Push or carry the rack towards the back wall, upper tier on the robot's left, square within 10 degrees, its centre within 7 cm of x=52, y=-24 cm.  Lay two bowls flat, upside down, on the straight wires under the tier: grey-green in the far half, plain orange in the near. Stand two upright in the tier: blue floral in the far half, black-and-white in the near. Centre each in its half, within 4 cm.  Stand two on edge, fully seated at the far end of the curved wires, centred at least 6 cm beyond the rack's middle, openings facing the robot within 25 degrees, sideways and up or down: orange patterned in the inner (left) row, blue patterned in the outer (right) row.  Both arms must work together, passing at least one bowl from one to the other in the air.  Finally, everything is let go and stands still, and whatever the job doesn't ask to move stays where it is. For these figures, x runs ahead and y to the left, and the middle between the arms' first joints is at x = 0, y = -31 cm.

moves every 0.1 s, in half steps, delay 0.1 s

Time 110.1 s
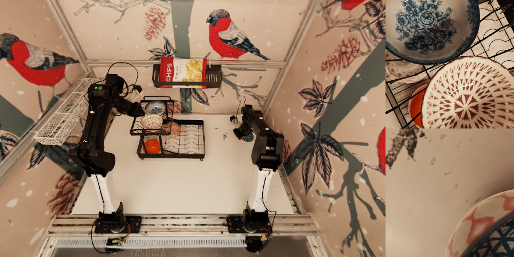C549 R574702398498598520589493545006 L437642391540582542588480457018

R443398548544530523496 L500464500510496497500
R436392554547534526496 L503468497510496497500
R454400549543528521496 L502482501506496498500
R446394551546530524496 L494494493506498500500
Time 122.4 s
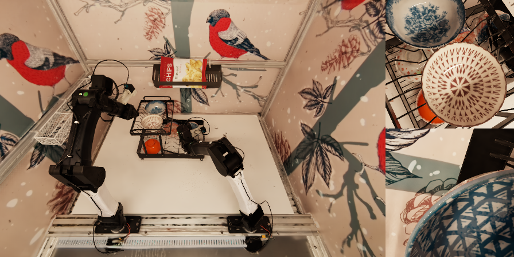C549 R494695417505530595527592470046 L433634381538577552588487455018

R501458504507502504500
R501458504507502504500
R501458504507502504500
R500456492507502504500
R498454480508502506500
R499454452507502504500
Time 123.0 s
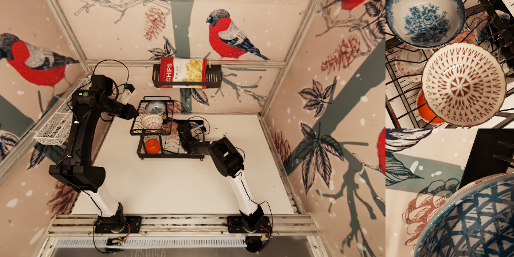C549 R495692417505529596526592471046 L433634381538577552588487455018

R503464432
R497480440
R511468443504502505500
R531458441504504505500
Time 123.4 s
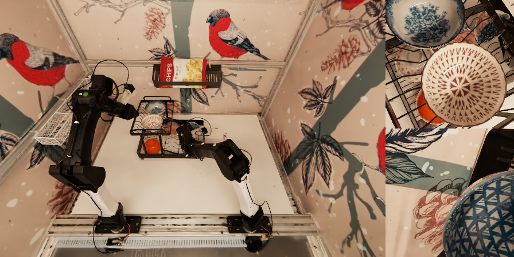C549 R495687409505528596527592472046 L433634381538577552588487455018

R537464448504504505500
R525468464504504505500
R510488476
R506506477
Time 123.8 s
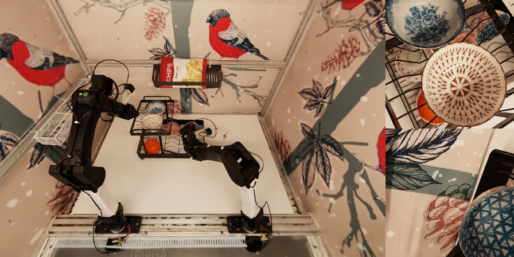C549 R500679403506526596525593473046 L433634381538577552588487455018

R506512477
R508504477
R505498482
R502500485
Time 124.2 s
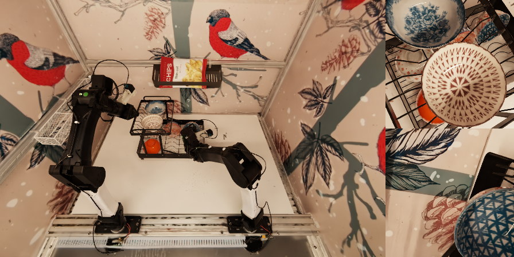C549 R502679400506527596526592472046 L433634381538577552588487455018

R499504490
R497510490
R497512490
R497512490
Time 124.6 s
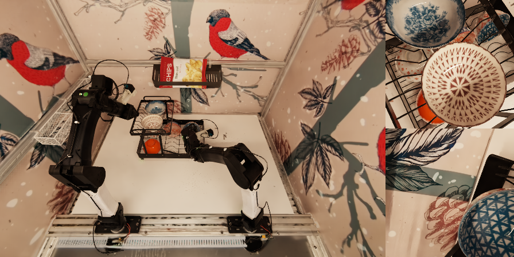C549 R502678400506527596526593473046 L433634381538577552588487455018

R498510492
R499504496
hold
hold
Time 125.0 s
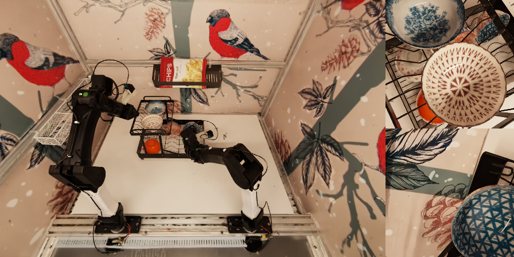C549 R502680399506528596526592472046 L433634381538577552588487455018

hold
hold
hold
hold
hold
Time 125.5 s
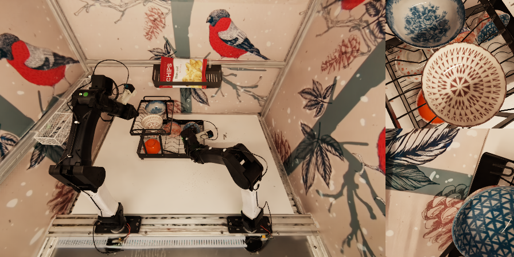C549 R502680399506527596525593472046 L433634381538577552588487455018

hold
hold
hold
hold
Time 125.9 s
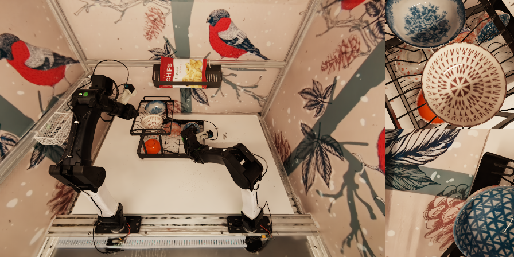C549 R502679399506527596525593472046 L433634381538577552588487455018

hold
hold
hold
hold
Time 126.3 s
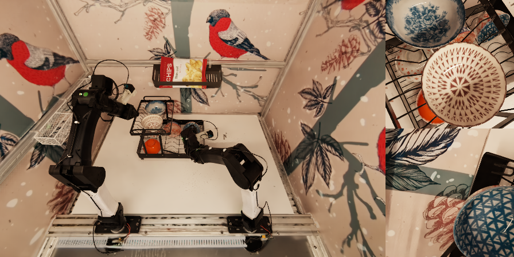C549 R502679399506527596525593472046 L433634381538577552588487455018

done
